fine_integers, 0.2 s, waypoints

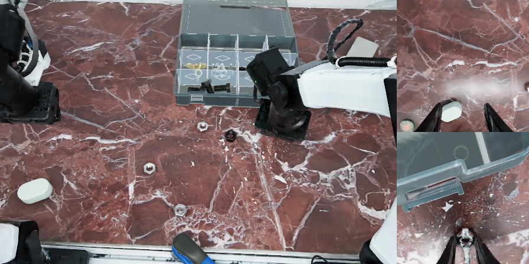R 316 -163 14, 27 -9 -96, -30 -95 1, 21. L 247 305 143, 28 0 -96, 0 -100 0, 49. Camera -124 -5 708, 53 3 -85, 5 -100 0
31643,-16328,1422,30236,-4633,4427,2108,24747,30487,14264,31072,20,4406,4941

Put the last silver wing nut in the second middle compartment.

31626,-15987,4045,30322,-4973,4520,1019,24726,30489,14236,31075,22,4380,4994
